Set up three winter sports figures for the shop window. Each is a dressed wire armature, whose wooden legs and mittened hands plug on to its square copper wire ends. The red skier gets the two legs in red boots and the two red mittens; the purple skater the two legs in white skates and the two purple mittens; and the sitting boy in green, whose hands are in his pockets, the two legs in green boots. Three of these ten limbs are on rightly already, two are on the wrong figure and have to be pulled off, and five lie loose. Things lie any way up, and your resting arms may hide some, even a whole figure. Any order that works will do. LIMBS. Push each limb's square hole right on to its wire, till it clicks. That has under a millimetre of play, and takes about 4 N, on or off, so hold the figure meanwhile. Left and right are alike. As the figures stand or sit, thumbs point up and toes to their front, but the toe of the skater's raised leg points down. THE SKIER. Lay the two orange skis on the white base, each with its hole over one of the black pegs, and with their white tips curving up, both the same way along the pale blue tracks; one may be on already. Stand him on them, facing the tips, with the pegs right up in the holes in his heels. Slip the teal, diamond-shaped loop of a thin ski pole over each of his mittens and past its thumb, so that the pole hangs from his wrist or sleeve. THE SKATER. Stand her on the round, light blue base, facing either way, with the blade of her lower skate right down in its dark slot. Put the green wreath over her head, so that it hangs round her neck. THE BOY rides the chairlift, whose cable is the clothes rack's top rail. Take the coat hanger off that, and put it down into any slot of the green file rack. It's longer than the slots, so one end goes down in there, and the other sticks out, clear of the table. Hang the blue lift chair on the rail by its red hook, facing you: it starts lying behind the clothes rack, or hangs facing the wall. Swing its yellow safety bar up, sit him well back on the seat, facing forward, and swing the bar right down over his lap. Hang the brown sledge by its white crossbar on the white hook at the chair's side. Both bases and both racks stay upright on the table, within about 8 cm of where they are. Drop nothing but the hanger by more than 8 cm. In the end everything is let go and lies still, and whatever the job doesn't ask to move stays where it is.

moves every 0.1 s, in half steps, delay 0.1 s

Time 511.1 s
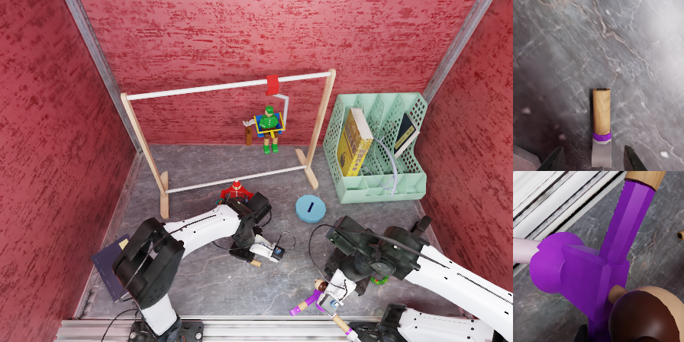C551 R553684307472596505423474559014 L502711335519598496463503407044

R486460555560484504490 L495504493
R482454556562486506490 L496500496
R478444560561488508490 L496498498
R476432562565490511490 L498498498
R473420564565492513490
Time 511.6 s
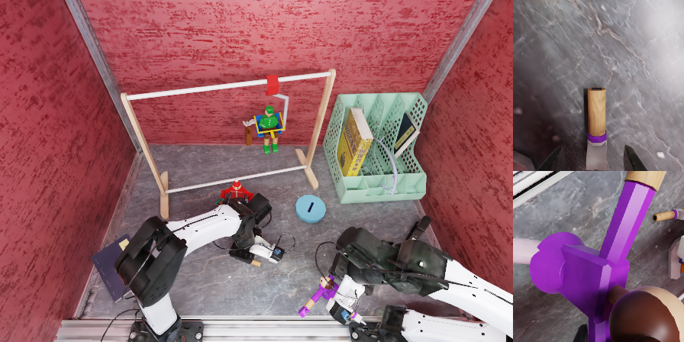C551 R555677311470591529416460537014 L502712334517598494463501407044

R471406563567492517490
R474394562568496521490
R478384558570500525490
R479406550554504524490
R477428544538508520490
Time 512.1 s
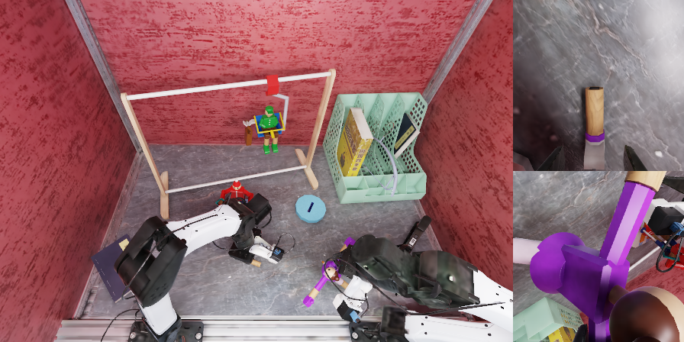C551 R555666315463577553414450513014 L501712334517598494463500407044

R474448540524510519490
R470458533518508518490
R469460529516508518490
R469460529516508520490
R469462525514508520490
